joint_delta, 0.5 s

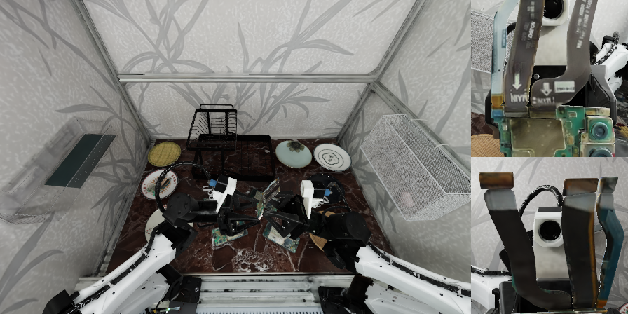R joints 49 64 30 56 -29 31, 165 10 361, 16 93 34, 95 -5 -31, 59. L joints -31 54 29 42 58 -33, 158 41 333, 0 -99 15, -95 5 32, 60. Camera -42 80 795, 64 4 -77, 6 -100 0

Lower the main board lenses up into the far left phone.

R498500500505498500519 L498500502500495506494
